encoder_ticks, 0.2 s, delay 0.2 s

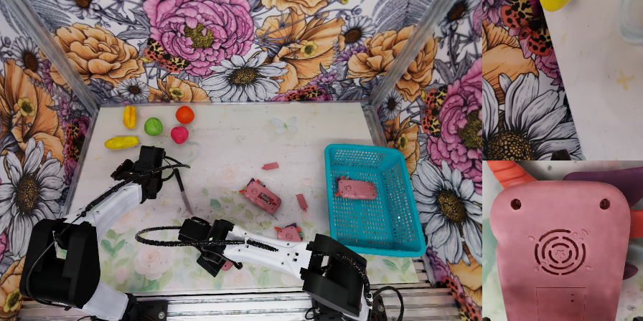R joints 67 117 83 -53 1 15, 157 56 30, 4 6 -100, 78 -62 0, 85. L joints -10 100 58 -20 -55 35, 390 371 110, 42 76 -50, -27 -42 -86, 0. Camera 31 6 843, 48 -2 -88, -3 -100 1
2812,3377,2998,1447,2056,2222,85,1934,3188,2712,1824,1421,2448,0

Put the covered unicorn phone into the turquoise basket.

2816,3371,2977,1497,2067,2225,86,1934,3188,2712,1824,1421,2448,0
